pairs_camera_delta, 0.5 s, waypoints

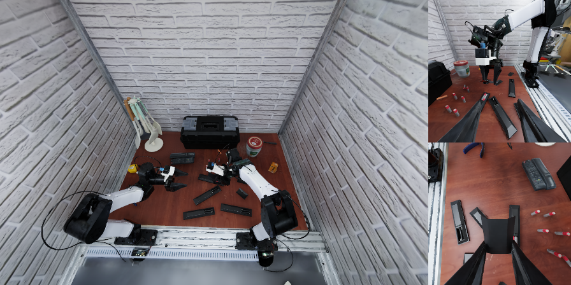R 9 202 858, -63 42 65, 19 -73 65, 40. L -149 191 784, 100 3 3, 0 76 -65, 60. Camera 932, -1 -64 -77

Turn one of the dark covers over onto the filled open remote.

R: position x=+35 y=+17 z=+61 rotation rx=-5.0 ry=+22.6 rz=-15.1 grip=-10 | L: position x=+0 y=+0 z=+0 rotation rx=+0.0 ry=+0.0 rz=+0.1 grip=-1
